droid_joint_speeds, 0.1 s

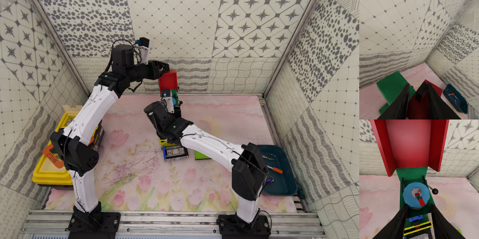R joints 52 105 91 -23 49 24, 401 2 272, 91 -5 -40, -2 -100 8, 46. L joints -22 115 127 -29 23 -16, 512 32 408, 66 -70 -26, -59 -71 39, 35. Camera -120 -50 883, 60 2 -80, 2 -100 0

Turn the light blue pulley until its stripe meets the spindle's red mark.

[-0.21, -0.38, -0.43, 0.26, -0.79, -0.42, 0.58, 0.00, 0.00, 0.00, 0.00, 0.00, 0.00, 0.63]
